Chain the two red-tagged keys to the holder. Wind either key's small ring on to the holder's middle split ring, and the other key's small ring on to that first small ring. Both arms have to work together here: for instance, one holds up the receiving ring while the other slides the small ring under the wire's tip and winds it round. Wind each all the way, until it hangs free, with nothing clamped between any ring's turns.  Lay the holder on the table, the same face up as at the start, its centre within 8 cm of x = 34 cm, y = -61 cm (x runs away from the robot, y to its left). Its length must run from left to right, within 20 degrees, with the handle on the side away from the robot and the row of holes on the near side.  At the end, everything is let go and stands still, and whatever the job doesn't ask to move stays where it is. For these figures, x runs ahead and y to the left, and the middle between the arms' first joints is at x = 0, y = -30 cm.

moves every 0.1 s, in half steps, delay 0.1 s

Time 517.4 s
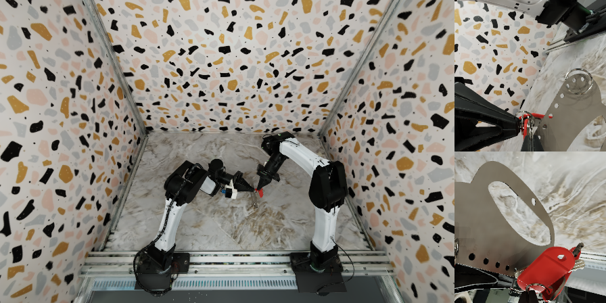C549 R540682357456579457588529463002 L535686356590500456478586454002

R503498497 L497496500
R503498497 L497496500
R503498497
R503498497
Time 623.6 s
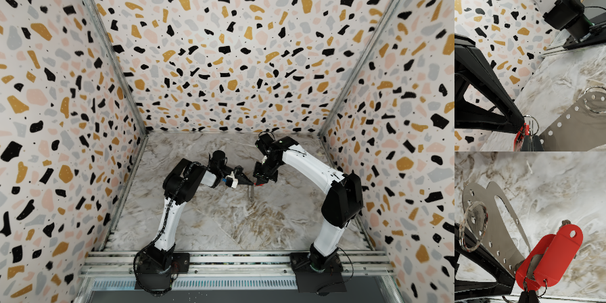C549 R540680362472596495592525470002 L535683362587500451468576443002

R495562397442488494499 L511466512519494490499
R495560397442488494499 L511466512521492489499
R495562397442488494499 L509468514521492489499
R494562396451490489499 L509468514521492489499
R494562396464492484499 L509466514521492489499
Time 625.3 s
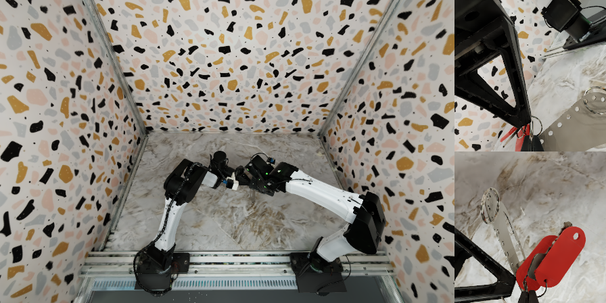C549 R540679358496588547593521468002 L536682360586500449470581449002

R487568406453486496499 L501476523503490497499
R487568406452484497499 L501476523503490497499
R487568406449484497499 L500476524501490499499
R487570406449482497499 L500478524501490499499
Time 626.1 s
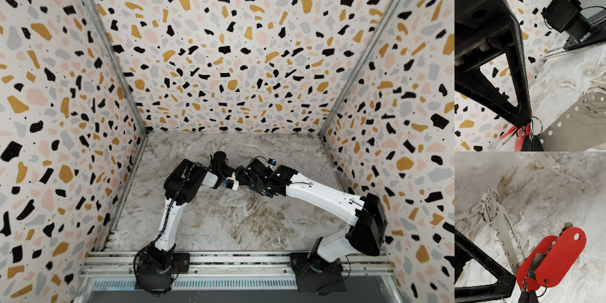C549 R540678358497587549592522467002 L536681360586500449470581450002

R487572406447482496499 L501482523501490499499
R489574407437482508499 L500482524501490499499
R490574409425482519499 L501482523501490499499
R490576409414482531499 L501482523501490499499
R490578409409480537499 L501482523501490499499
R491580404409476537499 L503482518501492499499
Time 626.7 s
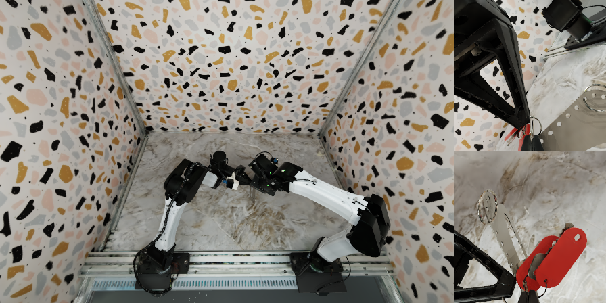C549 R541678359487590542588530464002 L536681361587500450471581449002

R491580399409474537499 L504486514501494499499
R493580393409472537499 L505488507501494499499
R495582388407470535499 L505488507503494497499
R497584385407470535499 L506490502505496497499
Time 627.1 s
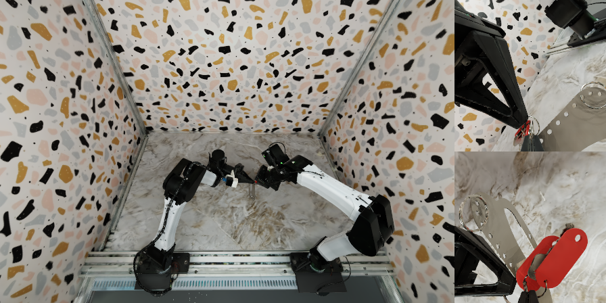C549 R541678362464589527581544462002 L535680363588500452471580447002

R497584385407470535499 L507490501507496495499
R497584383407468533499 L508488499510496495499
R497582383408466528499 L510488498510498495499
R497578380416470514499 L511488496512498492499
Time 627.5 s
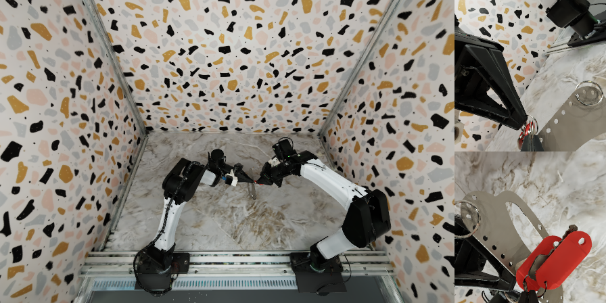C549 R541679364442581510573557462002 L534681364588500453470577443002

R500574377425474500499 L514484493516498490499
R502572374433478491499 L516480490521500489499
R504572375437482487499 L518480492521498489499
R504572375435482486499 L518480492521498489499
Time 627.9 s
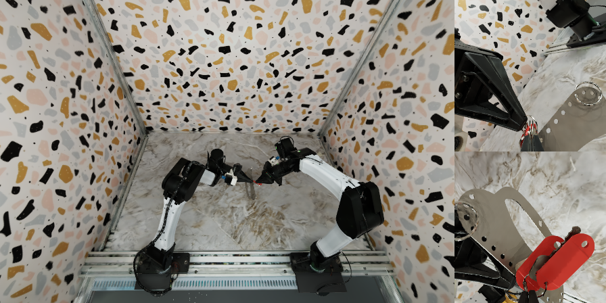C549 R540680364434575501570561463002 L534682364588500453469575441002

R504572375437484484499 L518480492521498489499
R504572375437484484499 L518480492521498489499
R504572375437484484499 L518480492521498489499
R504572375437484484499 L518480492521498489499
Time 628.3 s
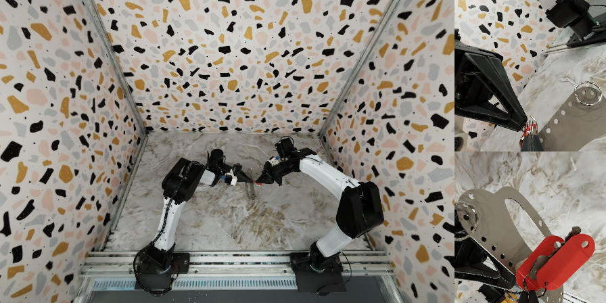C549 R540680364434575501570561463002 L534682364588500453469575442002

R504574375435484483499 L518482492521498489499
R504574375435484483499 L518480492519498490499
R504574375435484483499 L518480492518498489499
R507566381437484484499 L516486488516498490499
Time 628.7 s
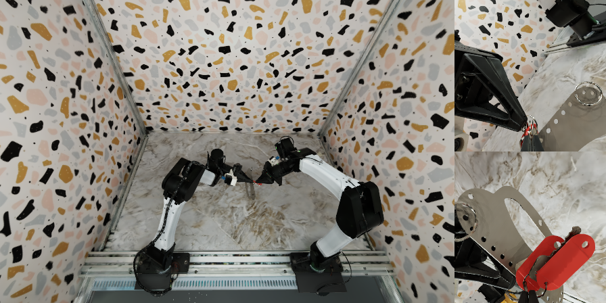C549 R540680364434575501570561464002 L534682364588500453469576442002

R507562386437484484499 L516490482518498489499
R508556392437484484499 L514494475516498490499
R511556395435486483499 L512500471516498490499
R511554400438486483499 L512506465516498490499
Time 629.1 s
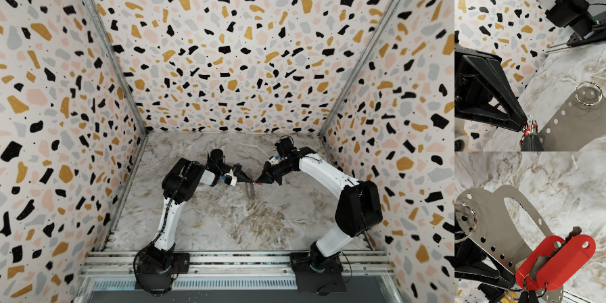C549 R540680364434575497571560463002 L533682364588500453470576443002

R514552408441488482499 L513506464516498490499
R515542420446490482499 L513508464516498490499
R516536431451494483499 L509510465515496492499
R515532441455496484499 L508512467515496492499
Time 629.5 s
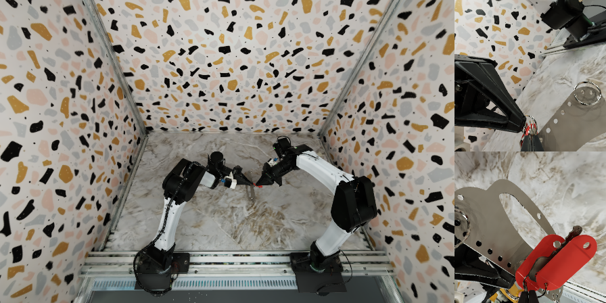C549 R540681361435576489573557462002 L533683361588500452470577444002

R515526449459496485499 L506514466514496493499
R516524455462498485499 L505516467512496492499
R515524459465498485499 L505520464511498494499
R515522465467500486499 L503526460510500495499
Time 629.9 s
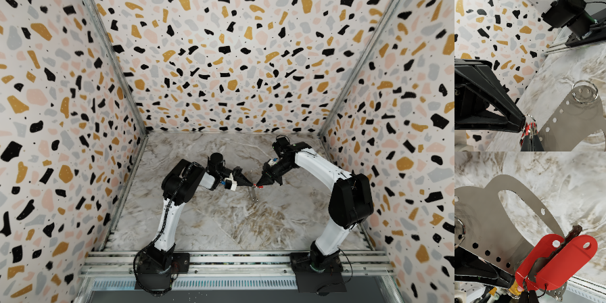C549 R540680360437576484574554461002 L534682360589500454472579445002

R515520468468502488499 L502528459508502497499
R515522468471502488499 L500528460505502497499
R514520469472504489499 L499528462505504497499
R512522471474502490499 L499528462505506497499
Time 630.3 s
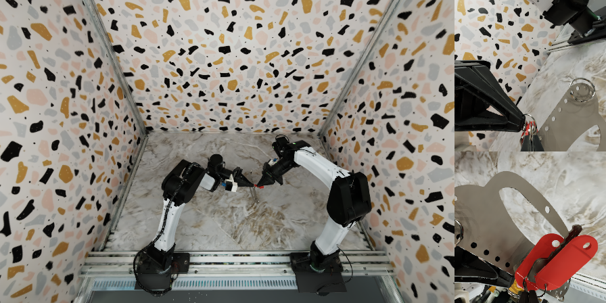C549 R541680360437576481575552460002 L534682360590500457474580446002

R511522472475502489499 L498528463504506498499
R511524472475502489499 L498530463504506498499
R511526472477502487499 L498534463503506500499
R510526474477502487499 L498532466501508501499
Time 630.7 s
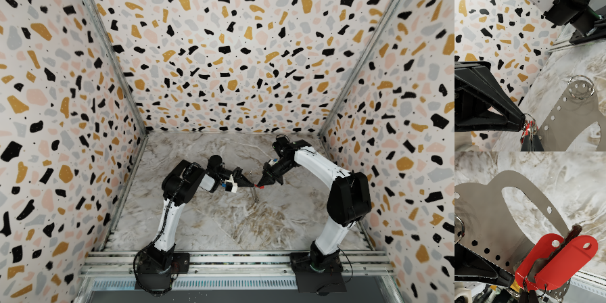C549 R541680359437575480575552459002 L534682359590499457476581447002

R509524478481504488499 L497528470501508501499
R507520483482504490499 L496524475499510501499
R506518487484504491499 L494520479496510504499
R507514493485506492499 L495516485495508503499
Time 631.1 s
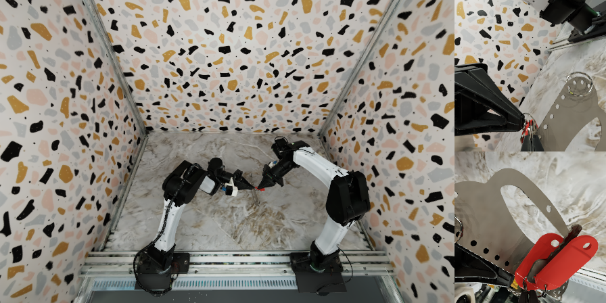C549 R541681357439576476577548458002 L535684357591499458477583450002

R505514494487506494499 L495516488493508505499
R505514494488506492499 L494514489493508505499
R507512495490506494499 L494514492493506505499
R507512495490506494499 L495512493493506505499
